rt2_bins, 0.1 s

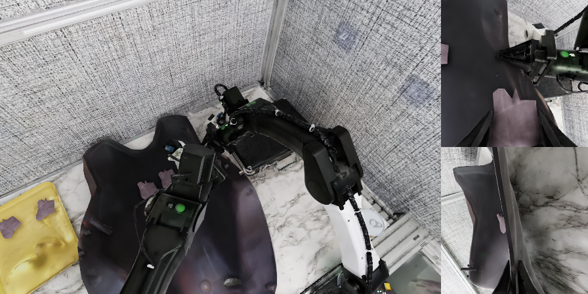R 514 -140 111, 18 80 -57, -39 -47 -79, 7. L 415 -115 191, 55 -47 -69, -4 -84 54, 50. Camera 152 -2 752, 46 -27 -85, -51 -86 -1

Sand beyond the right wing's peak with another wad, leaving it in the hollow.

0 128 128 128 128 128 128 252 128 129 126 129 129 128 226
